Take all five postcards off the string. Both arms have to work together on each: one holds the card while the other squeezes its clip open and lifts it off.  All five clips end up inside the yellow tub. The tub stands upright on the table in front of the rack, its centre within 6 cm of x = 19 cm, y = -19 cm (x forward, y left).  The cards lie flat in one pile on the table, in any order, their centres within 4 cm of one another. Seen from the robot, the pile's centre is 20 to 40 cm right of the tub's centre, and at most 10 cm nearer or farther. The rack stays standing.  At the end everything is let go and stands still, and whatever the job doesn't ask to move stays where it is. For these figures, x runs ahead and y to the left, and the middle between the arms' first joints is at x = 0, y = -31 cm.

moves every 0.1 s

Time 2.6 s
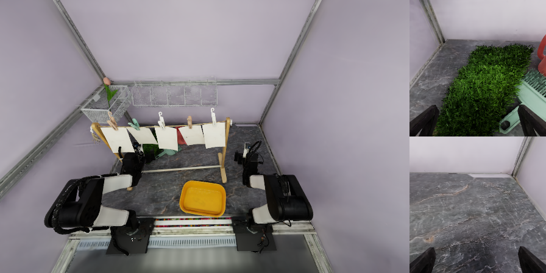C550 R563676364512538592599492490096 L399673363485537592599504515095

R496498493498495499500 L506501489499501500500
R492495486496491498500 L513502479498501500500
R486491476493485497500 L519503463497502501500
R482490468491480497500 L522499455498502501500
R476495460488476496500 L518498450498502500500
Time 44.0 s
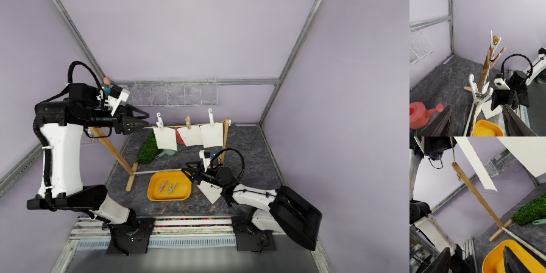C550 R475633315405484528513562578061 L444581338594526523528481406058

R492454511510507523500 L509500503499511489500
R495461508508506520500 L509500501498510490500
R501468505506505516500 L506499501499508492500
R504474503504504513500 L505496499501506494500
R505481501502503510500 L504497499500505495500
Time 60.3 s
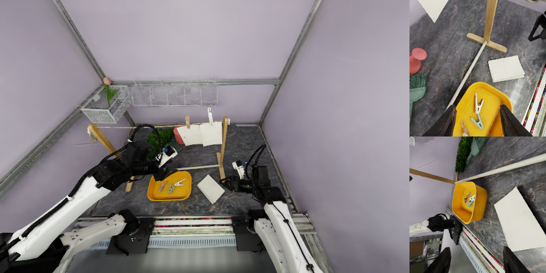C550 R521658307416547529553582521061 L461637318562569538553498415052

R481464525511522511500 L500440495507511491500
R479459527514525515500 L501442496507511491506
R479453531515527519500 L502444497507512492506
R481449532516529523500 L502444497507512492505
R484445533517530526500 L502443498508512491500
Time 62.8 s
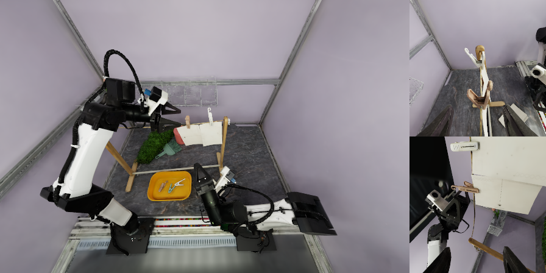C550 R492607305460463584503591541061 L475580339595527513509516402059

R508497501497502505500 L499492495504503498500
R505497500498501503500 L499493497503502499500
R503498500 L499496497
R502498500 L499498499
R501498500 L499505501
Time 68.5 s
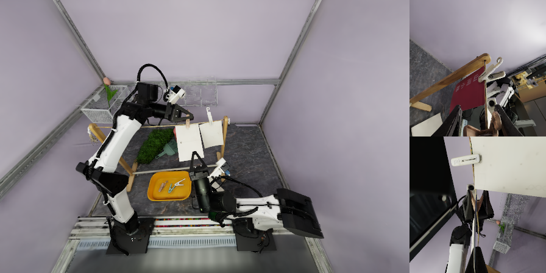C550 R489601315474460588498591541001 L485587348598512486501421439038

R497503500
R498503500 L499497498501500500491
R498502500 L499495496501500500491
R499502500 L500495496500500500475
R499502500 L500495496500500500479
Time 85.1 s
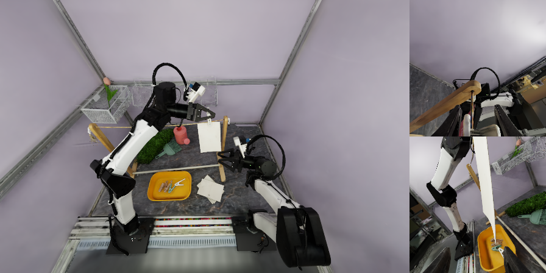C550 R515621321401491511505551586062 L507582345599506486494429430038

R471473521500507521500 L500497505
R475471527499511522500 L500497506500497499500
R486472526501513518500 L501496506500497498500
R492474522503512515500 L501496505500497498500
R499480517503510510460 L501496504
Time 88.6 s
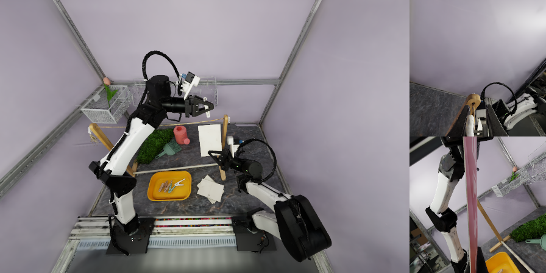C550 R504617325408469523503554584002 L506574349600502496497461408018

L504501499
L503501500
L503500500
L502500499
L501500498
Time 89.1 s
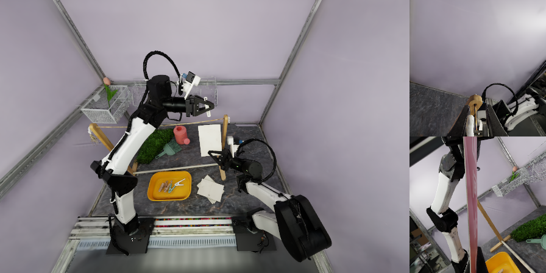C550 R504617325408469523503554584002 L506574349600502497498460408018

L501500498
hold
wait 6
R499503494500499498499 L499496494499498501490
R499505489499498496499 L499492489499496502490
R499510484497497493499 L496490479499492506490
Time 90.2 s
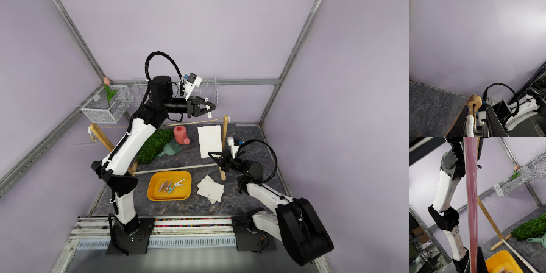C550 R504617323407470521502554584001 L508575348600504498500458409018

R498515482496496491499 L491486470499489508490
R496525483492496488499 L480497460500485515490
R495533484488495487499 L469507454501483520490
R495539484485495486499 L460531455500483526490
R496544486484495485499 L457555461498483531490
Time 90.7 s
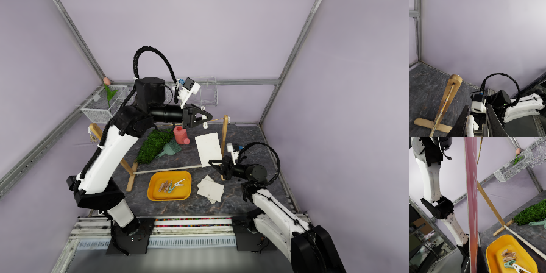C550 R504622315403482518504558581001 L502575332596523513522458412018

R496548487482496484499 L456578473496485534490
R497550487481496484499 L457588481496487534490
R497553486480496484499 L457589486497489532490
R499555486480496484499 L456584485499491529490
R500557485479496484499 L456577485500493525490
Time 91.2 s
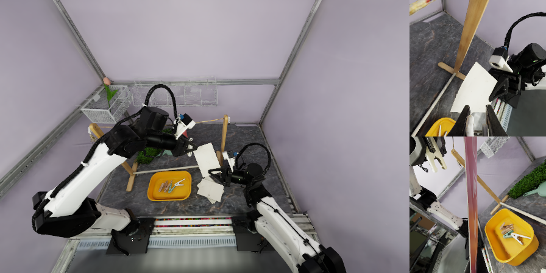C550 R504636310401502517513572568001 L486609323576561522550465421018

R501557484479497483499 L456573486501494522490
R503557481478496482499 L458571489502495520490
R504558479477496481499 L460571492502496518490
R507558479477497480499 L463570496503496516490
R508557479477497479499 L465569499504496514490
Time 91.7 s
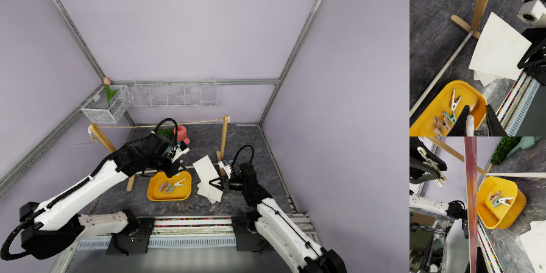C550 R505654305403523510525583549001 L472638316557579521561476425018

R509553480477497479499 L466569502505496512490
R509548482479496479499 L466569505505495511490
R508540484482496480499 L470566507506496510490
R508534486484495482499 L473563509506496510490
R507527489487495484499 L479554511507496508490
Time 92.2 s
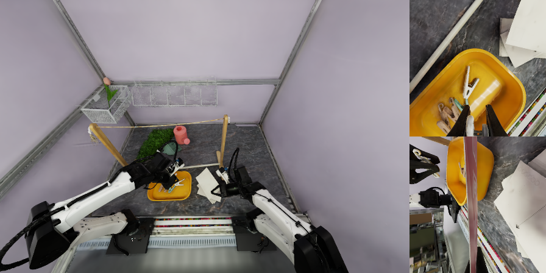C550 R508674298413550495548585523001 L458672313538590522569488429018

R506522492488495486499 L483549513507496507490
R504517494491496488499 L488542514507497505490
R503514495492496490499 L490538513506497505490
R502509496494496493499 L493526512506498503490
R501505497495497494499 L495518511506498502490
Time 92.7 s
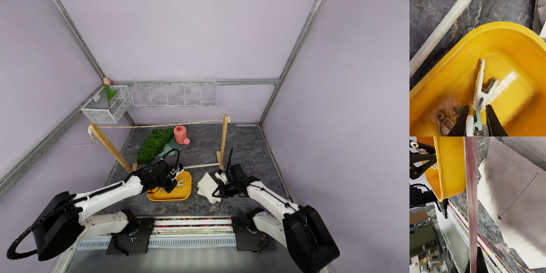C550 R510681297421559486558580514001 L454688315531591526572495431018

R500502497498497496540 L496510509505499501527
R500501498499497498540 L496508506503499501527
R500501498499498499540 L495506503501500502519
R500500499499498499523 L494506500
R499499499499498499515 L493505499
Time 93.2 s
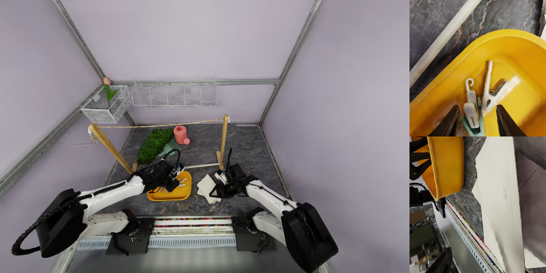C550 R510681297422561485559579514059 L455689317531590529573497432043

L493505499
L494505499
L494504499
L495504498
L497502499
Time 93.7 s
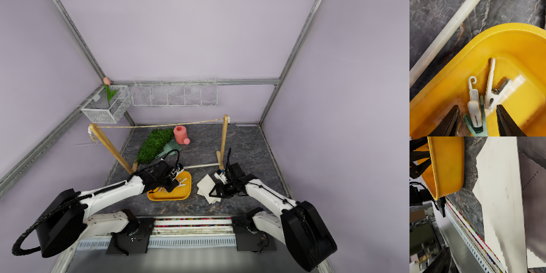C550 R509681297423561484560579514061 L453690317530591529573498431043

L498501499
hold
hold
hold
R506500502 L499492497500498499500
R511500503501500499500 L497485495
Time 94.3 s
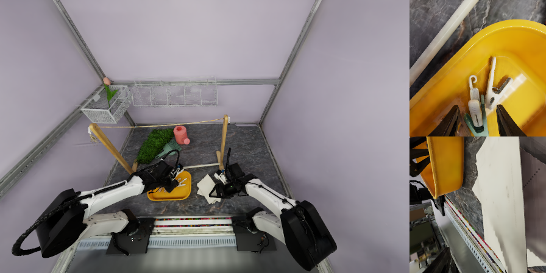C550 R509681296423561483560579514061 L453690317529591529573499431043

R519499504 L493474492500496499500
R524499504500500499500 L490466490499494499500
R530499502 L485458491499493499509
R533499499499498499500 L480454492498492500508
R534491497501498499500 L474455492498491501511
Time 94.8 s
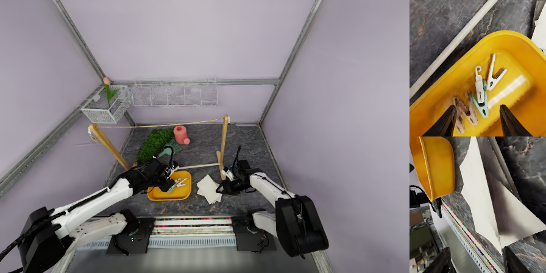C550 R519681301424563487562577513061 L449678315530590533576499435051

R533484495502498499500 L472459491497491501507
R524467493505499499500 L472465490496492502505
R516454490507501499500 L474469490496494502500
R509450488507502499500 L479473491497495501500
R506453487505503500500 L482475491498497501500
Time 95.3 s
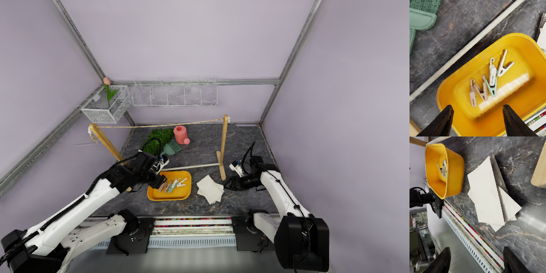C550 R528668304425566498564573523061 L440664315525590535583499444059

R505466486500504500500 L486478492498498500500
R504475487498504500500 L490480493
R502486488497503500500 L495486494
R501493491497502500500 L499490494
R501498493496502501500 L501492495
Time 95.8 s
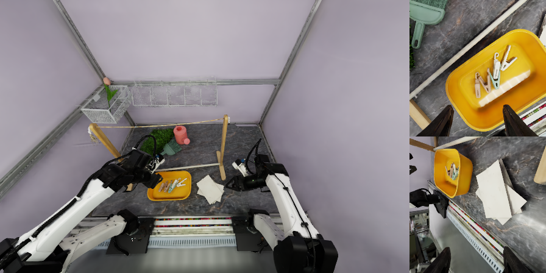C550 R530658302425566502565572524061 L435660313522591534584500446059

R501499495497502501500 L502491497
R501499496 L502491498
R501499497 L502491499
R500499497 L502492499
R500499498 L501495499
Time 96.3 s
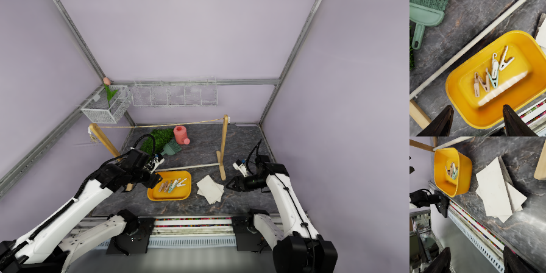C550 R530658301425566502565573521061 L435658313524591534584499445059

L501498499
hold
hold
hold
hold
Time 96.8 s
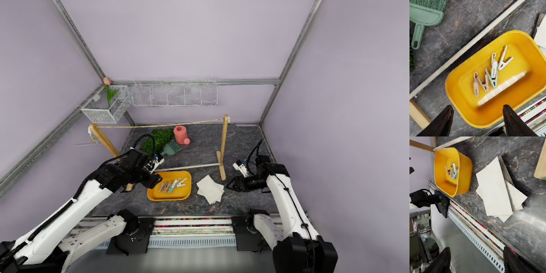C550 R530658301425566502565573521061 L435658313524591534584498445059

hold
hold
hold
hold
hold
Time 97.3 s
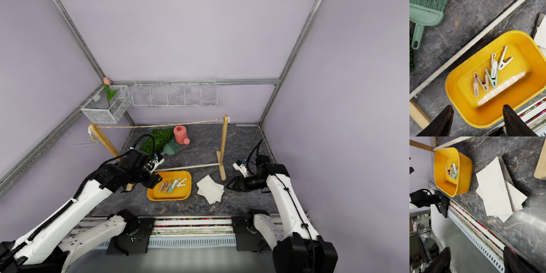C550 R530658301425566502565573521061 L435657313524591534584498445059

hold
hold
hold
hold
hold
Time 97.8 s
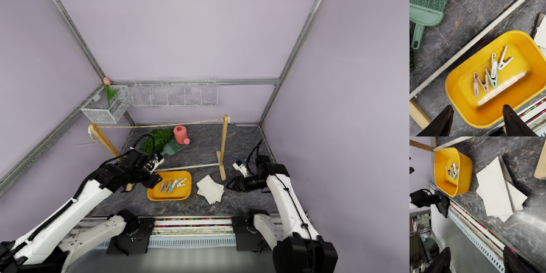C550 R530657301425566502565573521061 L435657313524591534584498445059

done
